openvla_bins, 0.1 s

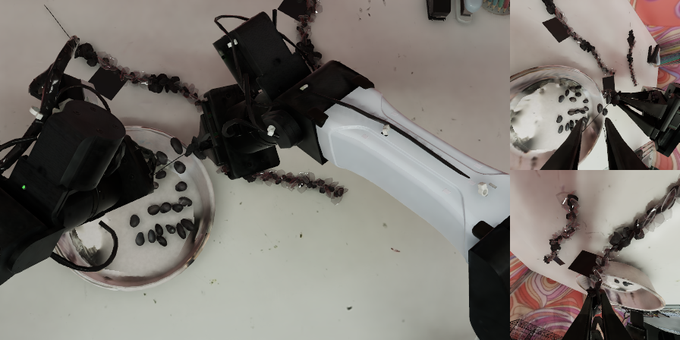R -57 -31 821, -53 16 83, 29 96 0, 10. L -135 -8 771, 31 -24 92, 85 -36 -38, 27. Camera 853, 7 -35 -94

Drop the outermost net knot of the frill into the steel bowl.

128 128 128 128 128 128 0 129 127 130 128 129 128 77
